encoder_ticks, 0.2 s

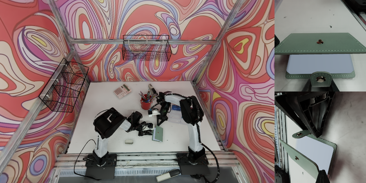R joints 23 125 87 -82 -32 -70, 231 -104 48, -61 31 -73, 77 1 -64, 0. L joints -44 112 38 25 48 39, 179 -41 13, -20 -84 -50, -98 21 3, 21. Camera -124 74 888, 63 -1 -77, -2 -100 1
2314,3472,3034,1115,1688,1256,0,1551,3319,2485,2328,2596,2492,21

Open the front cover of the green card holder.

2305,3421,2993,1124,1723,1276,1,1549,3316,2480,2339,2581,2482,14
